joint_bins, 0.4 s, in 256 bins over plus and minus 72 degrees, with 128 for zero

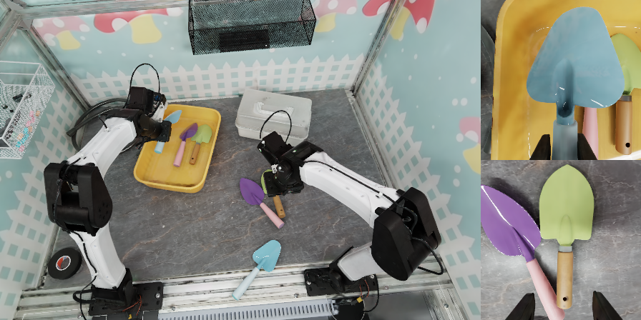R joints 33 86 64 -57 3 25, 256 -155 103, 18 4 -98, 11 -99 -2, 49. L joints -11 116 96 -41 2 3, 492 206 113, 46 -13 -88, -24 -97 1, 20. Camera -82 -26 845, 52 -2 -85, -8 -100 -2

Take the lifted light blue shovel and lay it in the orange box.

129 128 128 128 128 128 138 128 128 128 128 128 128 1
